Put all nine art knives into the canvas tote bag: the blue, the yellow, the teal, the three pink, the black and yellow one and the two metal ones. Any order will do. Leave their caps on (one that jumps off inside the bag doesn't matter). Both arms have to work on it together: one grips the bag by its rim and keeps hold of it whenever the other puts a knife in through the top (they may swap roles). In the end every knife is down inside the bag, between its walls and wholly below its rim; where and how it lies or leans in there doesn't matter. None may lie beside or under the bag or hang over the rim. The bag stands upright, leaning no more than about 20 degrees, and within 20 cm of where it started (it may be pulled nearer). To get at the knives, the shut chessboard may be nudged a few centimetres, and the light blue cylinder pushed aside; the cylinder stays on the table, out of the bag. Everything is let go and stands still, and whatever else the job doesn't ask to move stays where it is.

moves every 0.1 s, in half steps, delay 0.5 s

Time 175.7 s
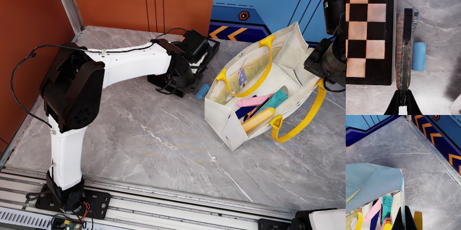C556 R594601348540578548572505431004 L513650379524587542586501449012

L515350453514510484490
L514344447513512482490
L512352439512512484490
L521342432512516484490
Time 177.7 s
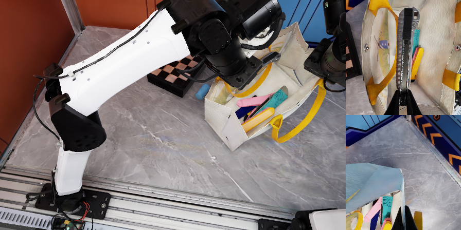C556 R594601348540578548572505431004 L539598342548581534562496422012

L576504518505498479490
L574506518507498479490
L572508519507498479490
L563504516509498478490
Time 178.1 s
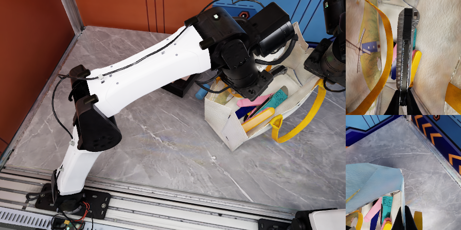C556 R594601348540578548572505431004 L548610342546583531561496421012

L561510512509500482490
L556510509508500485490
L550512508508500487490
L544508507508498487490
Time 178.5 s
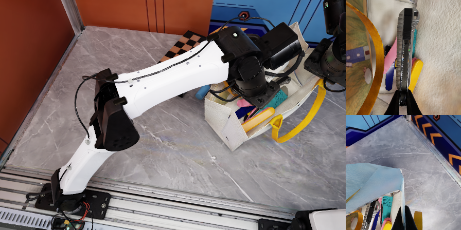C556 R594601348540578548572505431004 L555620345545584530562495422012

L537488506510498484490
L535482504510498484490
L533484503510500486490
L531490501508500489490
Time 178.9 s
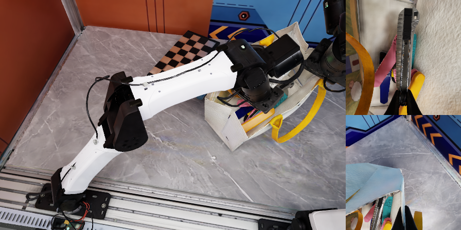C556 R594601348540578548572505431004 L562629348546583531562494422012

L529494501509500490490
L526498500507500493490
L524502498507500493490
L521504494505500495490
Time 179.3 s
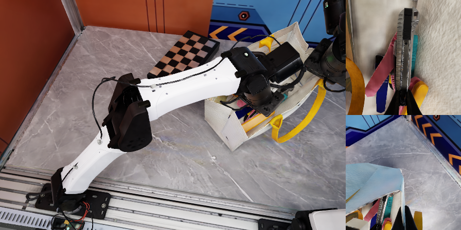C556 R594601348540578548572505431004 L565633349547582531562494422012

L519502493505500495490
L515502492
L515502490
L513500490
